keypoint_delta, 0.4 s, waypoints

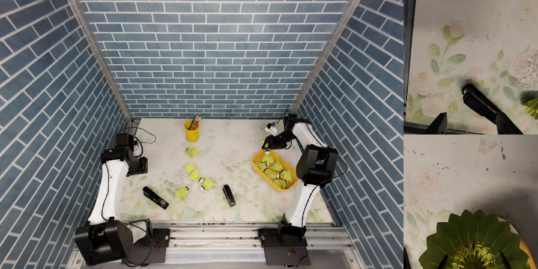R 377 773 553, -39 91 15, 91 36 20, 46. L -287 694 368, -5 95 30, 99 0 17, 52. Camera 883, 0 77 64, 100 0 0

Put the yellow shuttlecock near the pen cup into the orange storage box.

R534475428506493512407452519 L500500500504500501495500500
